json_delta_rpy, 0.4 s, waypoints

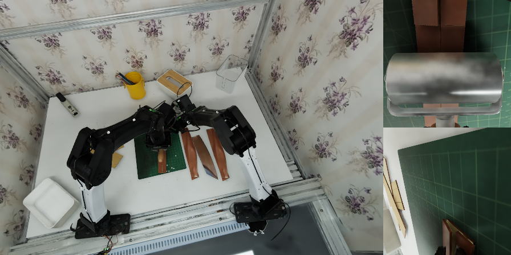R 402 66 21, 1 80 -60, 0 -60 -80, 7. L 290 73 51, -5 -1 -100, 1 -100 1, 22. Camera -96 -36 877, 50 -3 -86, -9 -100 -1

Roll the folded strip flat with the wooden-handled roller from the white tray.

{"right": {"position": {"x": -2.9, "y": -2.2, "z": -5.0}, "rotation": {"roll": -1.1, "pitch": 1.2, "yaw": 0.3}}, "left": {"position": {"x": 10.8, "y": 4.8, "z": -18.4}, "rotation": {"roll": 1.2, "pitch": 1.9, "yaw": -1.1}, "grip": 0.00}}
